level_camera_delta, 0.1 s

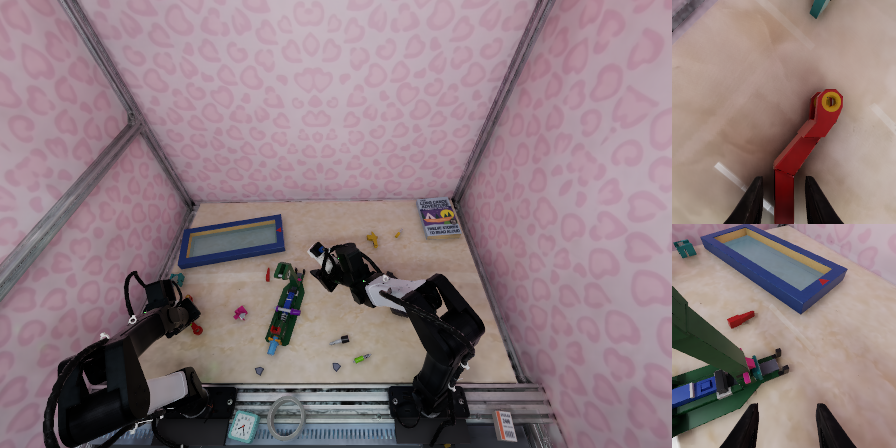R -73 780 469, -69 51 51, 57 -5 82, 41. L -490 867 348, -22 89 40, 73 -12 67, 31. Camera 884, -1 77 64, 100 2 0

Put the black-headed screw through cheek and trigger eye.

R500500500500500500501 L501502499500501500501
